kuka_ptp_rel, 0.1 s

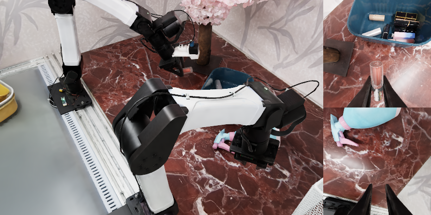R joints -6 82 64 -61 0 -38, 278 -339 125, 18 -3 -98, 50 -86 12, 30. L joints -26 95 61 -22 5 18, 362 107 91, 45 -32 -83, -70 -71 -10, 22. Camera -127 -553 738, 36 59 -72, 85 -52 0

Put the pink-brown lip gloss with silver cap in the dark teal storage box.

R: GRIP(30.0)
L: PTP_REL {A1 -0.82, A2 2.25, A3 3.22, A4 -0.50, A5 -0.48, A6 -0.87}
L: GRIP(0.0)
